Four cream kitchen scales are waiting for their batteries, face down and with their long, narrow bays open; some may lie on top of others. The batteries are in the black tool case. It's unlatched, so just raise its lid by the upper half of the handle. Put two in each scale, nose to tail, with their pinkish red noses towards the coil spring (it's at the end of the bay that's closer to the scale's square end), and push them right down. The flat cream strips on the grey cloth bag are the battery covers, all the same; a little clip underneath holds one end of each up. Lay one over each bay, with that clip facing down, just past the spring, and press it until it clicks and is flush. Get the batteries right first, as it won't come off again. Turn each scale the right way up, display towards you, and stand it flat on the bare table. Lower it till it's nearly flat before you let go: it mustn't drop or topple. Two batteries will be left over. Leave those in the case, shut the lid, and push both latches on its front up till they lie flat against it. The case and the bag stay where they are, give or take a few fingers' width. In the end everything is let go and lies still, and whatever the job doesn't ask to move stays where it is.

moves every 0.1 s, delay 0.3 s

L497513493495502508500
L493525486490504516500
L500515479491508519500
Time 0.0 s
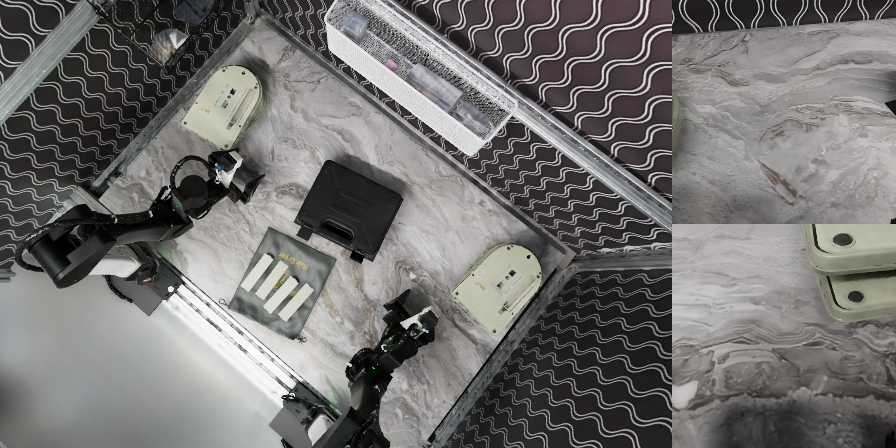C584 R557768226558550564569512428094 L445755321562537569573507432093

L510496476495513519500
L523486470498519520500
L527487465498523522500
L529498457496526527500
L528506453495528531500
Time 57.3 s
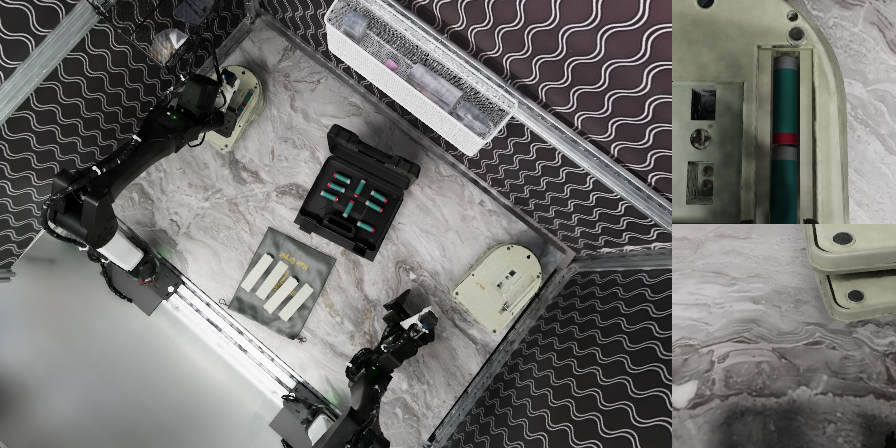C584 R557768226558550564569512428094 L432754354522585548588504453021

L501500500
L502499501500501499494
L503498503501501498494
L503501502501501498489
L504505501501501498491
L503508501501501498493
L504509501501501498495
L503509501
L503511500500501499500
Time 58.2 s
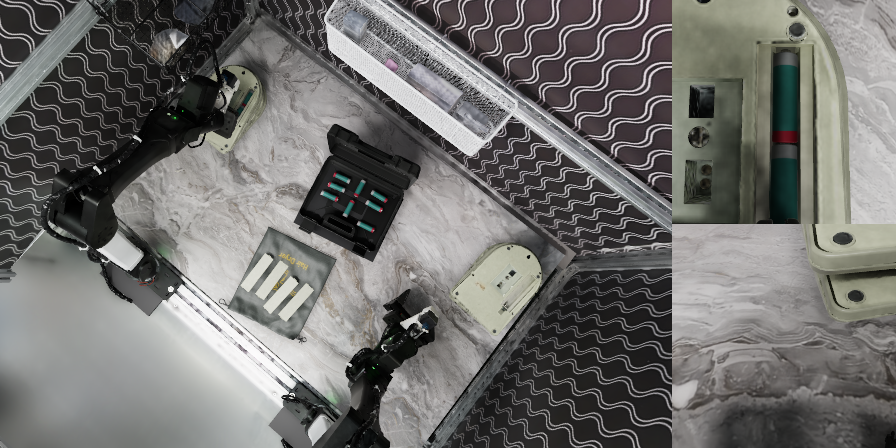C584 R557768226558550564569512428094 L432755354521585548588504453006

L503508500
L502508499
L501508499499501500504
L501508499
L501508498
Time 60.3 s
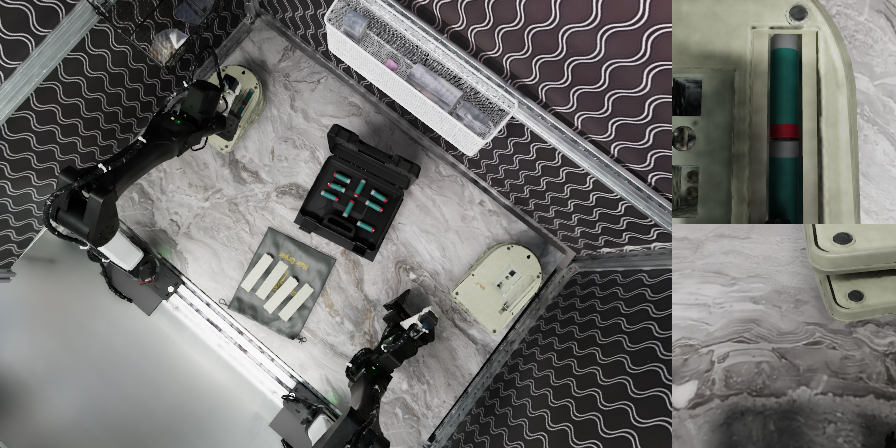C584 R557768226558550564569512428094 L432759354522585549588504453000

hold
L500491500501500499500
L500483500503500498500
L498472500505498497500
L498462499507497496500
L498463476506498497500
L501465457506498497500
L503470438504499498514
L506475432504498499506
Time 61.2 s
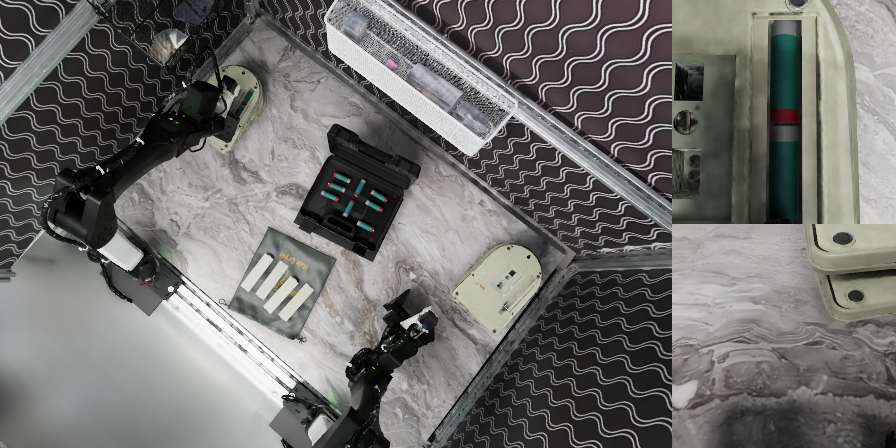C584 R557768226558550564569512428094 L431759352522585547588504453000

L503479432503497499505
L501482432503495500500
L499482433503494500507
L500483434504493499505
L499484435503493498508
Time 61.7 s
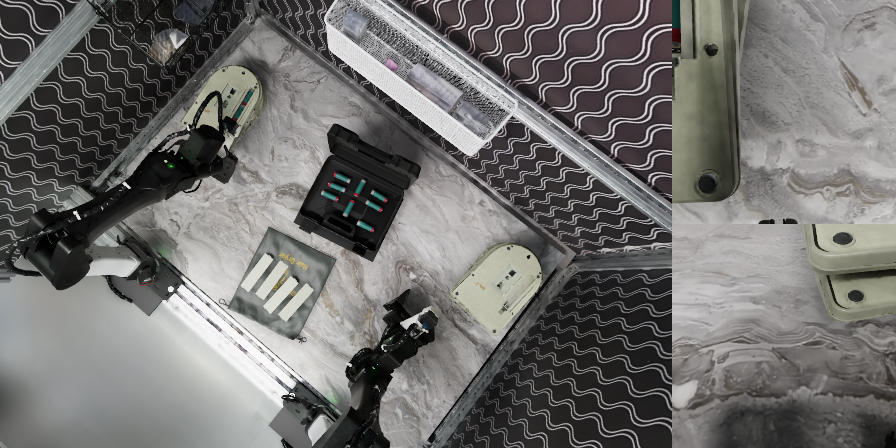C584 R557768226558550564569512428094 L432756321521588542585505448006

L499485435503492498506
L500486436503492497508
L502486436503492496505
L502487436502492496508
L504487436501492495506
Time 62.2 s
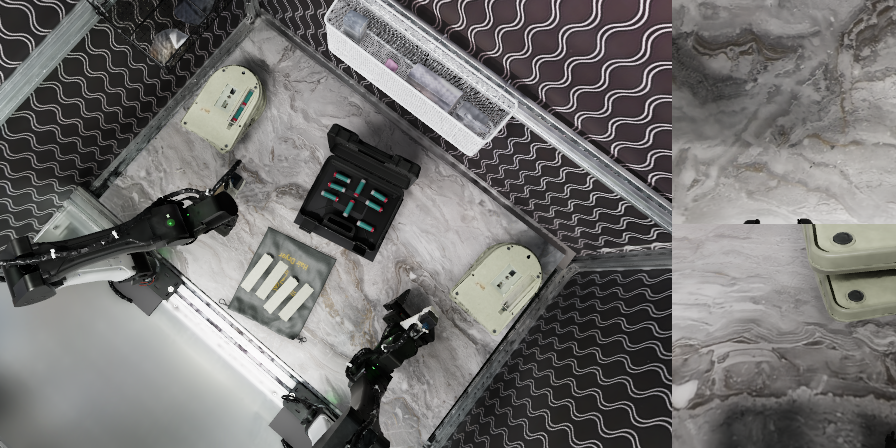C584 R557768226558550564569512428094 L434755288518591538582507443018

L513485433500493493508
L522483430500495490505
L528486440499497488508
L529490451498498487506
L522496481500495490509
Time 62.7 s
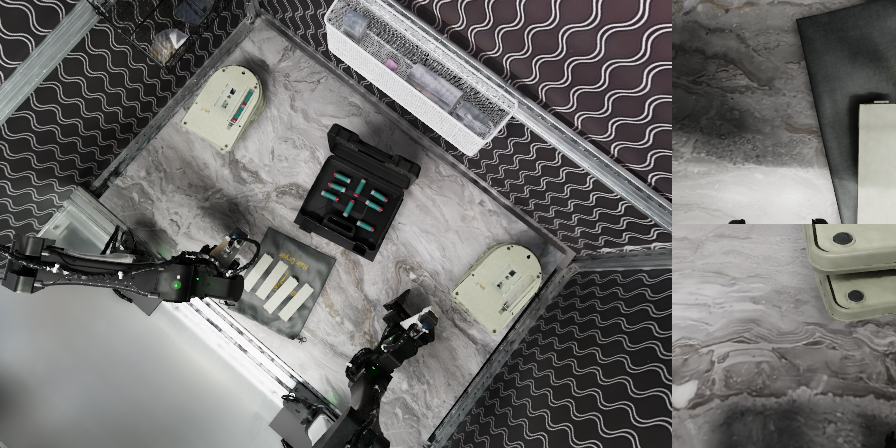C584 R557768226558550564569512428094 L436756256516592535577510437030

L518500502501493492506
L515495508502494492500
L514491507502496492500
L512490506502497492500
L511490505502497492500
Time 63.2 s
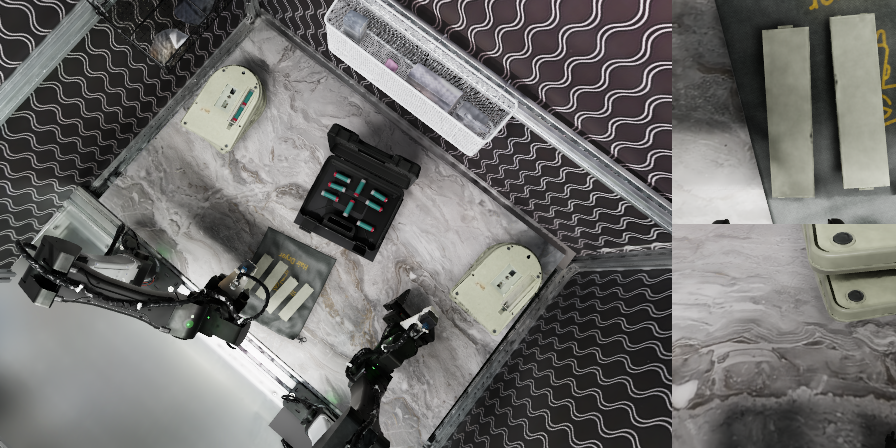C584 R557768226558550564569512428094 L440759241517593533577508436041

L511490505502497492500
L511490506502497493500
L509491505501498494500
L507492503501498495500
L505493500500499496500
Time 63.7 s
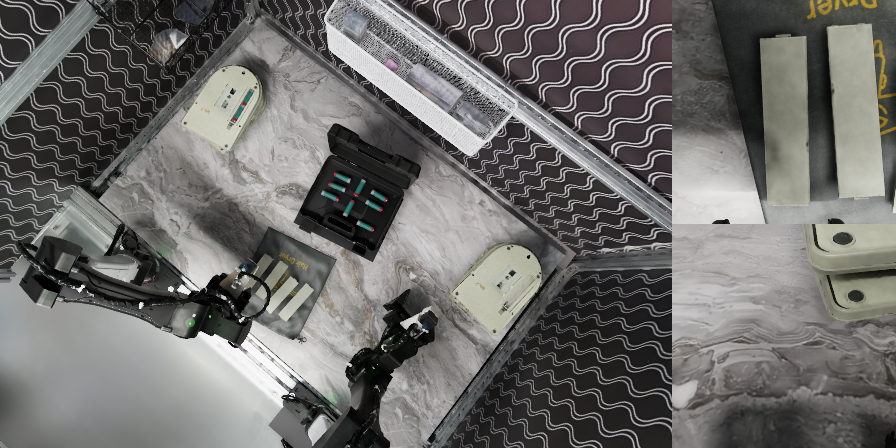C584 R557768226558550564569512428094 L441759242519592534578507437041

L504493499499500497500
L503494498
L502496498
L502498498
L502499499
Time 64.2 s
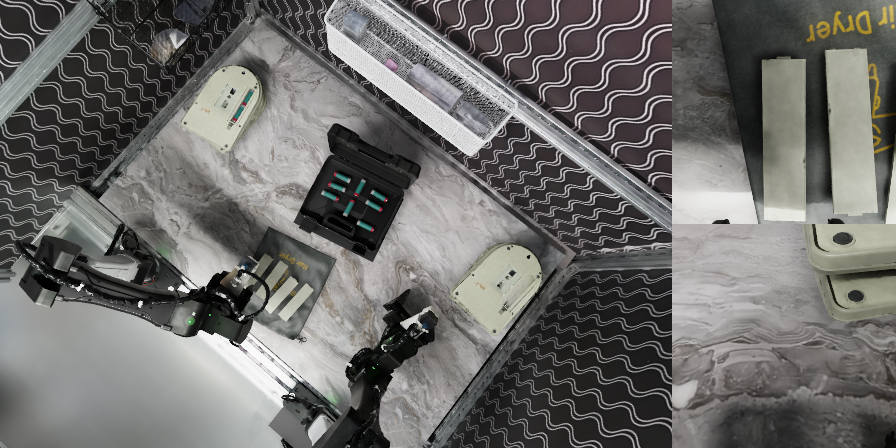C584 R557768226558550564569512428094 L443758243522591536579505439041

L501499499
hold
hold
hold
L508506502499501498500
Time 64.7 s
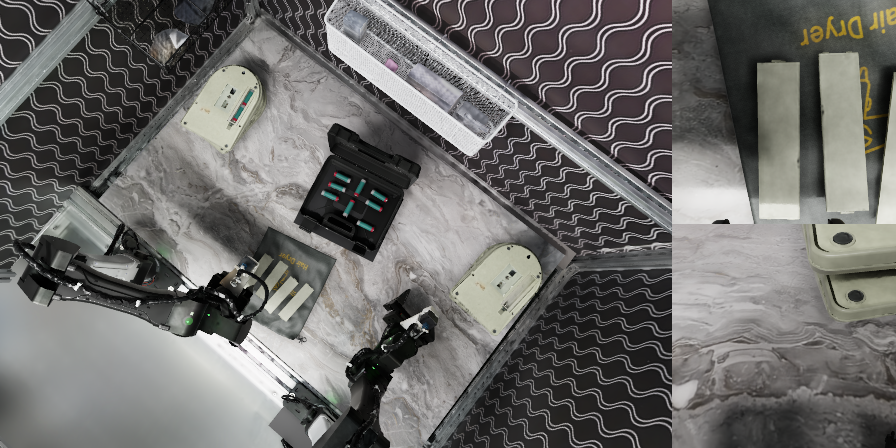C584 R557768226558550564569512428094 L444757243523591535579504439041

L517511505499502496500
L518517510499501497500
L514524513
L508530514
L505532514501502504500
L504530512500502503500
L503529509500502503500
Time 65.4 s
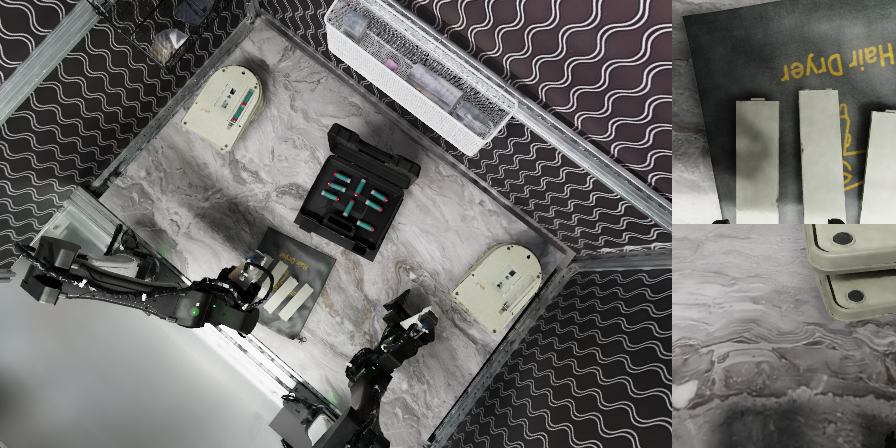C584 R557768226558550564569512428094 L450759247528589535580499440041

L501527506499502503500
L501525504499502503500
L497525505499501505500
L494526505500501506500
L492523503499501506500
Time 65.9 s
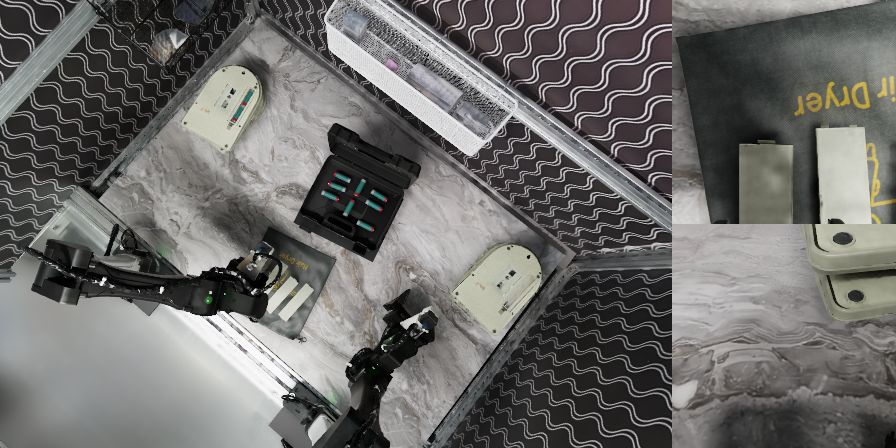C584 R557768226558550564569512428094 L452766253527589536580500440041

L491519501499501505500
L492515499499501504500
L493513499499501504500
L492513499499501504500
L492514499499501505500
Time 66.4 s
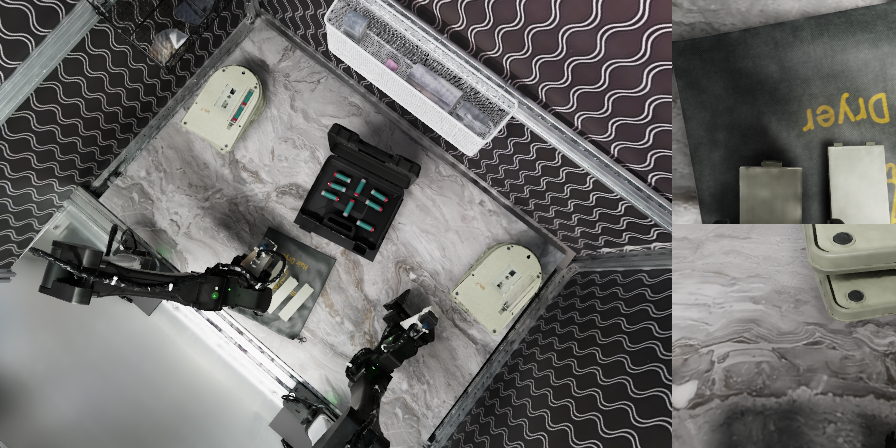C584 R557768226558550564569512428094 L453769255526590536580501440041

L492512499499500504500
L495508499
L498503499
hold
hold
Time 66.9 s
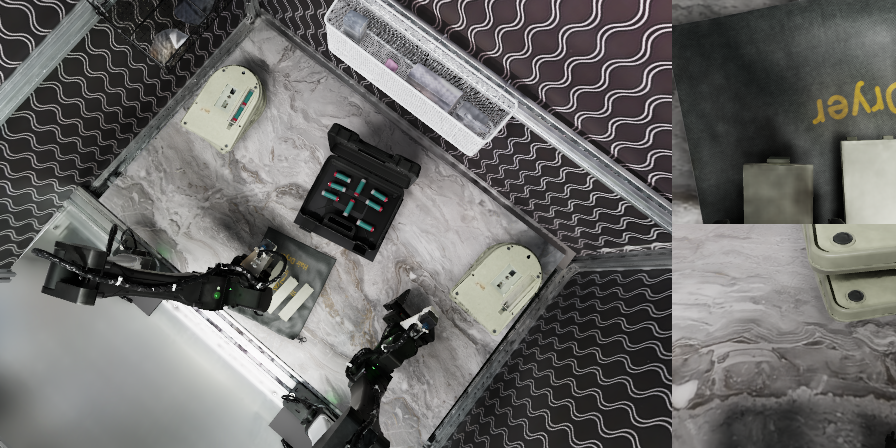C584 R557768226558550564569512428094 L451772254523591536579504439041

hold
L500500500500500500495
L500499500500500500495
L500499500500500500492
L500499500500500500492
L500500500500500500492
L500499500500500500492
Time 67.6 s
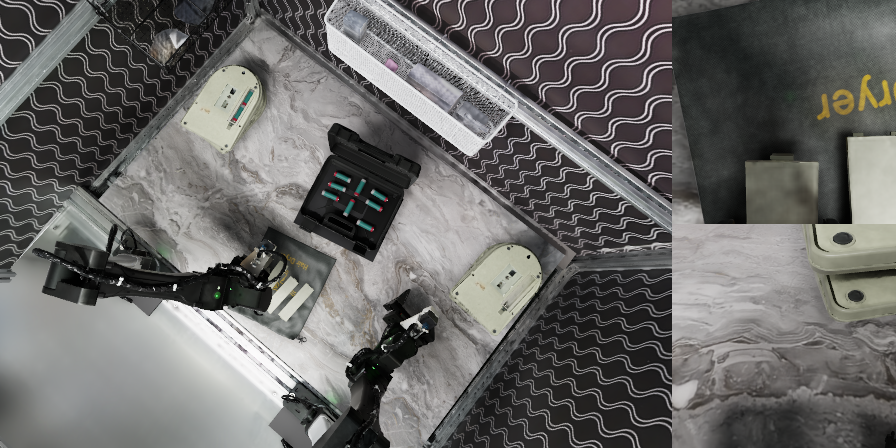C584 R557768226558550564569512428094 L451773254523591535579504439036

L500500500500500500492
L500500500500500500492
L500499500500500500495
L500500500500500500506
L488492503501498504500
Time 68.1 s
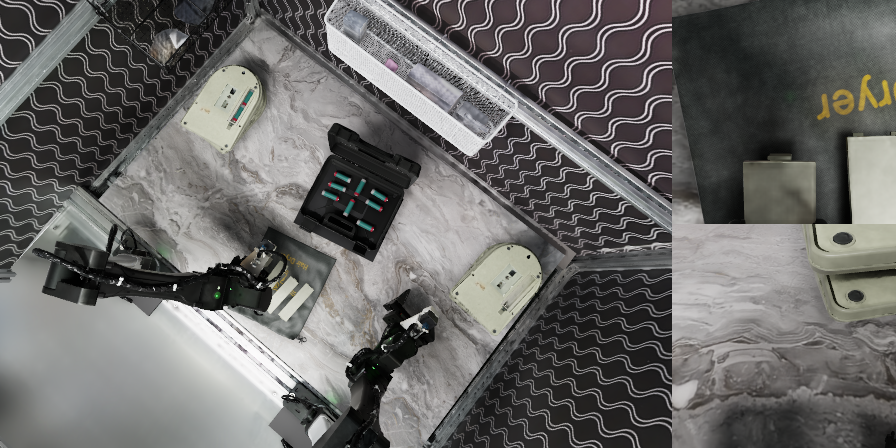C584 R557768226558550564569512428094 L451773254523591535579504439028

L477484506502497507500
L483469516501486505500
L496456526501477500500
L504459548501461498500
L499472564502450499500
